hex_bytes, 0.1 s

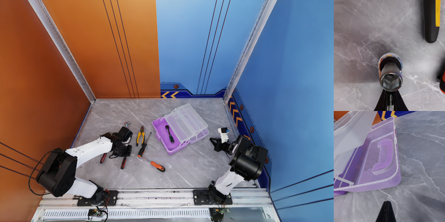R 295 833 456, -58 43 70, 81 40 42, 0. L -262 850 367, 1 99 16, 100 0 -8, 10. Camera 883, 0 76 65, 100 0 0

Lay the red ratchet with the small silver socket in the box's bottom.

800800800800800800FFF8048117A97FE7F97FAFFF
